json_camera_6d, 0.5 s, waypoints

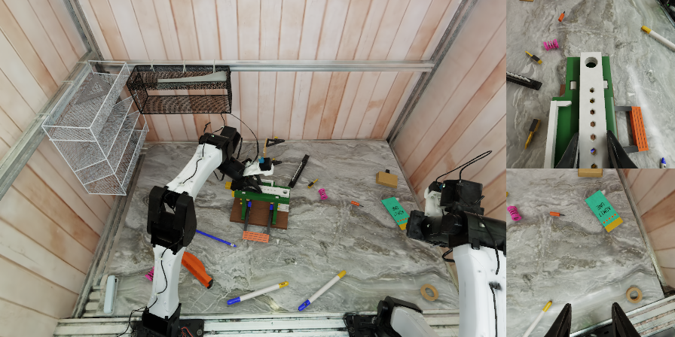R 435 159 716, 15 20 97, 95 25 -20, 38. L 20 63 889, 70 54 47, -16 76 -63, 25. Camera 887, 0 -63 -78
{"right": {"position": [0.435, 0.159, 0.716], "rotation": [0.281, -0.947, 0.157, 0.948, 0.249, -0.196], "gripper": 0.038}, "left": {"position": [0.020, 0.063, 0.889], "rotation": [0.698, -0.363, -0.618, -0.165, 0.758, -0.631], "gripper": 0.025}}

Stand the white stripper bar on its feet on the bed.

{"right": {"position": [0.434, 0.159, 0.719], "rotation": [0.283, -0.945, 0.163, 0.948, 0.251, -0.194], "gripper": 0.039}, "left": {"position": [0.019, 0.059, 0.889], "rotation": [0.693, -0.356, -0.627, -0.167, 0.766, -0.620], "gripper": 0.000}}
